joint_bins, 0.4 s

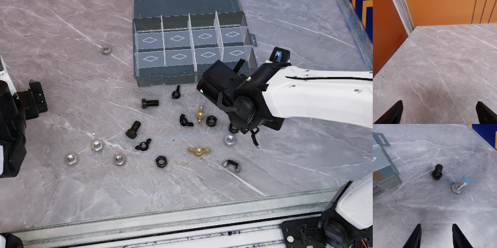R joints 40 89 49 -43 46 72, 278 -231 76, 52 -51 -69, -61 -78 11, 40. L joints -3 91 22 46 -17 0, 385 332 78, 89 25 -37, 22 -97 -13, 95. Camera -101 6 706, 48 -7 -87, -14 -99 0

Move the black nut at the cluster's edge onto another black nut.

125 131 146 116 76 105 107 128 128 128 128 128 128 255
